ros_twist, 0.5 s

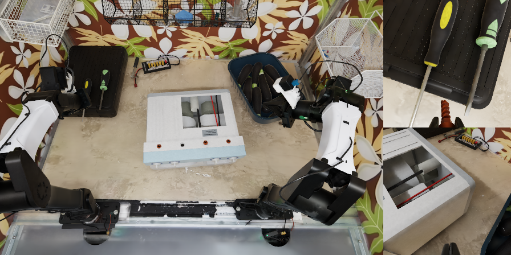R 279 -295 248, 49 71 -50, 82 -57 -1, 0. L 372 348 149, 57 4 -82, 32 -93 18, 13. Camera -113 -36 834, 48 -2 -88, -2 -100 1

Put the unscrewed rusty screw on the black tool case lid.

right_twist: {linear: {x: 0.000, y: 0.000, z: 0.000}, angular: {x: 0.00, y: 0.00, z: 0.00}}
right_gripper: {position: 0.000}
left_twist: {linear: {x: 0.055, y: 0.154, z: -0.083}, angular: {x: 0.33, y: -0.15, z: -0.01}}
left_gripper: {position: 0.000}
